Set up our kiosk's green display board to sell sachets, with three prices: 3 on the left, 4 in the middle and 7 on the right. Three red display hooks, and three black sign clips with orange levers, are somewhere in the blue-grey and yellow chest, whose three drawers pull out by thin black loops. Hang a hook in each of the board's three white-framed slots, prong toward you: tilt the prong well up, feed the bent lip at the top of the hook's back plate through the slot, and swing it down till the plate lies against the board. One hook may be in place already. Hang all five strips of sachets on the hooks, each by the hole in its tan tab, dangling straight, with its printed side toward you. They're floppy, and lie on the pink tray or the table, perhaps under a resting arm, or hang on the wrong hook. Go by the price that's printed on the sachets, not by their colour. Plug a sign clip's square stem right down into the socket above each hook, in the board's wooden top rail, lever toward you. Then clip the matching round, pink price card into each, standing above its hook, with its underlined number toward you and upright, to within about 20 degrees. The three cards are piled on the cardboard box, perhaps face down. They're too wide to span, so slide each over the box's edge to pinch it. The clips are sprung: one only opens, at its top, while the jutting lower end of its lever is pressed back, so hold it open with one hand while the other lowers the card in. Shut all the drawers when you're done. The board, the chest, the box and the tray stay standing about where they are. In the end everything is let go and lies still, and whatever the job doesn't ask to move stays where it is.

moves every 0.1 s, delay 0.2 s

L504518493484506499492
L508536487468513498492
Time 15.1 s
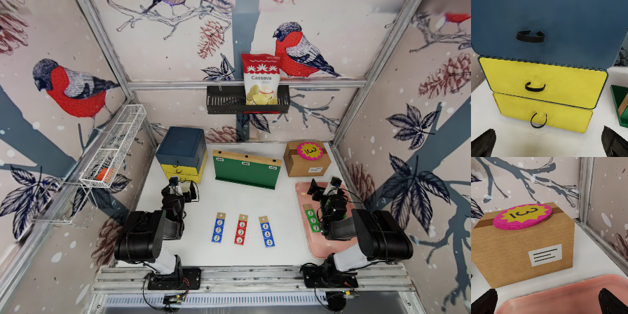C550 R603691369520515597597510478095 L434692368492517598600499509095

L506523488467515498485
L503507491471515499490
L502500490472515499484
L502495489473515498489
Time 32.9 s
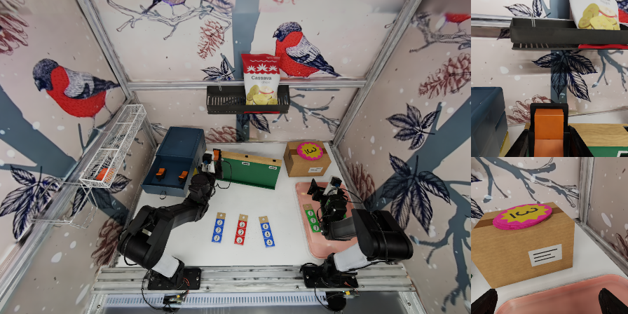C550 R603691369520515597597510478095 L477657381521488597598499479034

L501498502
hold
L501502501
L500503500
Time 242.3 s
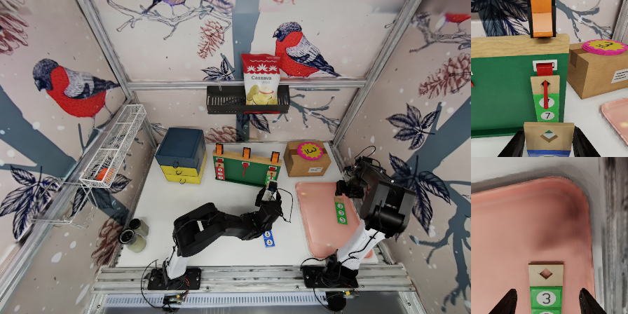C550 R632713360504599511598499479059 L538684357526517595596503474042

R497496496 L500497501
R498496496
R499496498
R499497499
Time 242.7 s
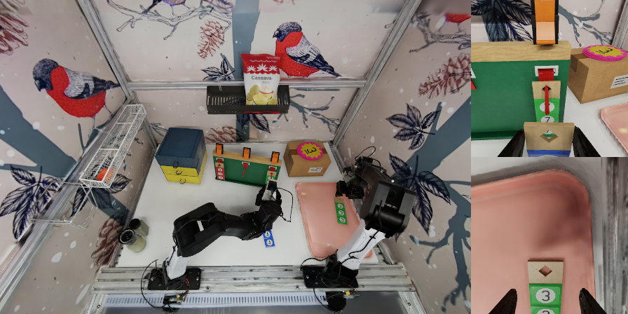C550 R631713359503600509598499480059 L538682357525515596597501475042

R499498500
R500499500
hold
hold
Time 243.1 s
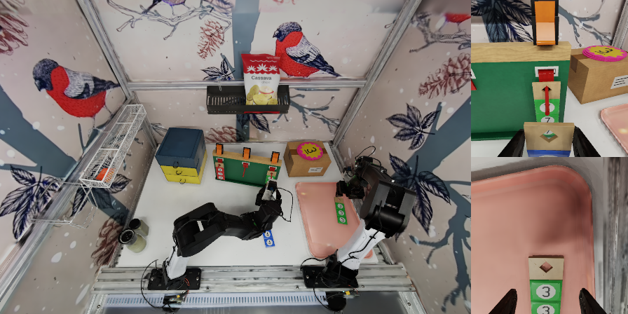C550 R631713359502600508598499481059 L538682357525514596597501475042

hold
L500501503
L500500506
L501500506500499500500
L503502507
L504504506
L503506507499499500500
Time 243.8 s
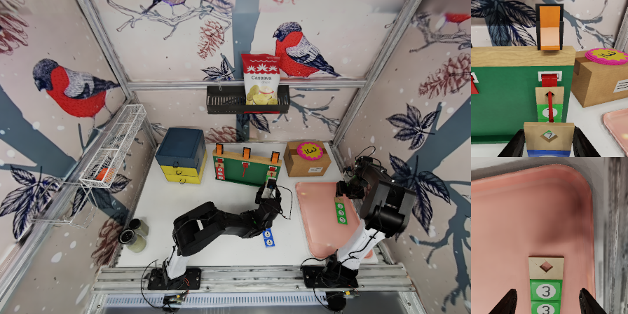C550 R631713359502600508598499481059 L537681359524514596597500476042

L502506505
L502505502
L501505500
L500505500
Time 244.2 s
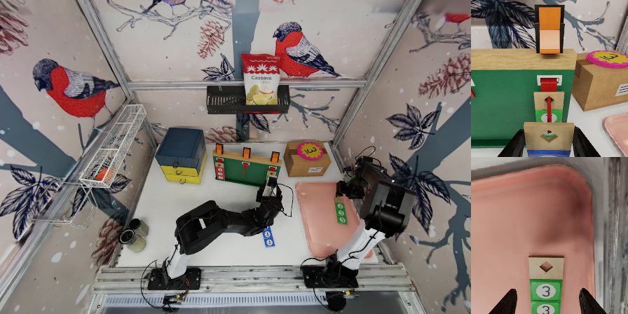C550 R631713359502600508598499481059 L538681361523513597597500477042

L500505500
L500505499
L501505499
L501505499
L501504499
L501502499
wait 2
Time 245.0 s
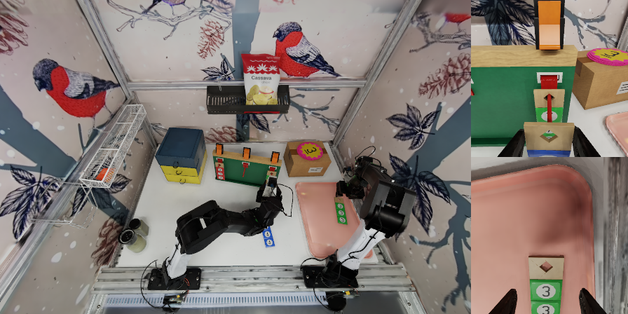C550 R631713359502600508598499481059 L538682361522514596597500477042

hold
L501500503
L502500506
L501500505
L501501507501499500500
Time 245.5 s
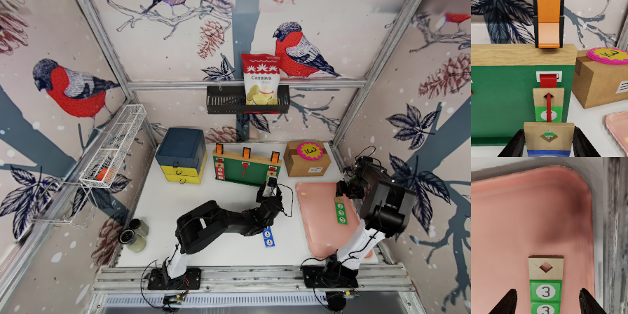C550 R631713359502600508598499481059 L539683361523514596597500477042

L500502508
L501501507
L500501508501498500500
L501500508
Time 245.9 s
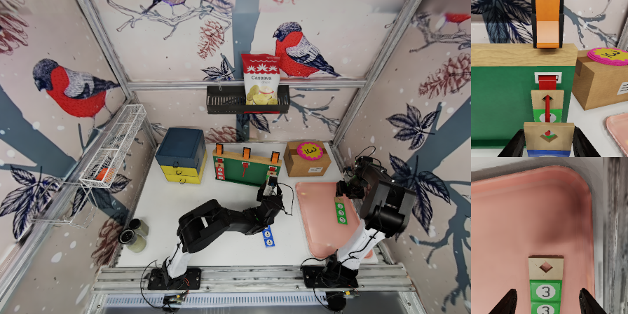C550 R631713359502600508598499481059 L539683363522514596597500477042

L502500509
L501500510501498500500
L500499510501498499500
L501498510
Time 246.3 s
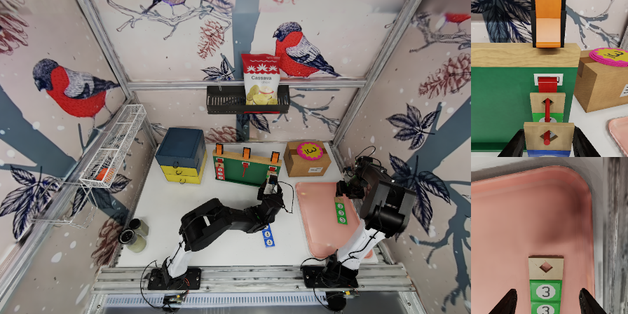C550 R631713359502600508598499481059 L540684365521514597598500478042

L500499510501498499500
L500500509
L500500509501498500500
L501500509
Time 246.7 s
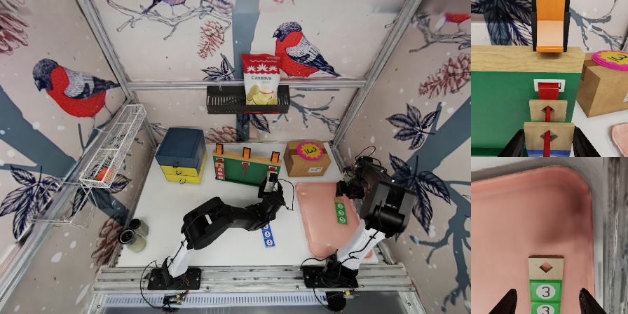C550 R631713359502600508598499481059 L540684368520513597598499480042

L501499510501498499500
L501499511
L500500510501498500500
L499500506
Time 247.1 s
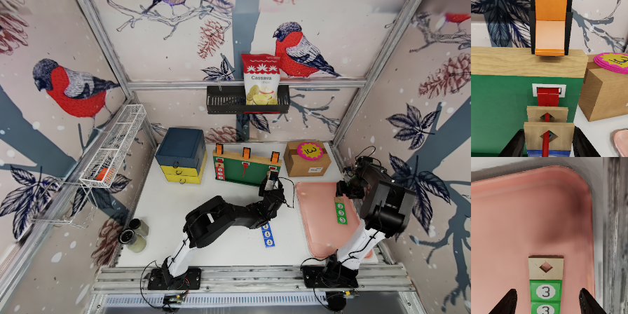C550 R631713359502600508598499481059 L541684371519513597598498481042

L499501503
L499500502
L499500502
L499500502
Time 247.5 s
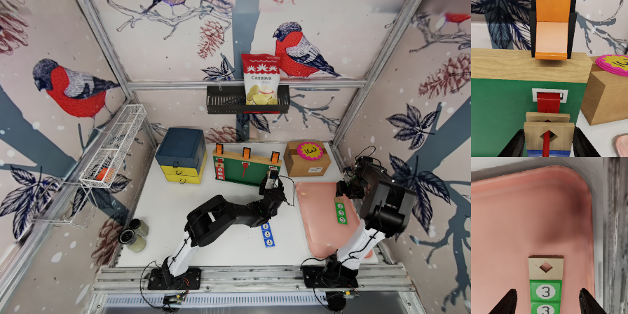C550 R631713359502600508598499481059 L541684373518512598598498483042

L498500501
L498500501
L498499501
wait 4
L500499500501499500519
L500499500500499499519
L500500500500500499513
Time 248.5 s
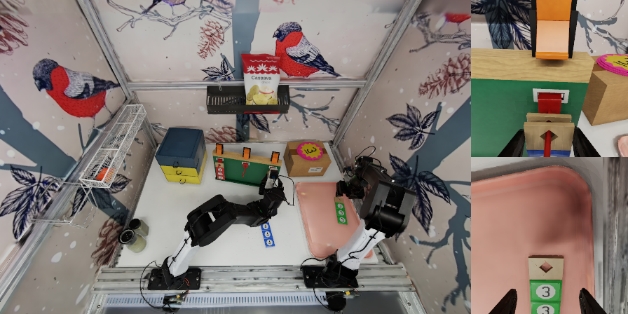C550 R631713359502600508598499481059 L541684373517512598598498483047

hold
hold
hold
hold
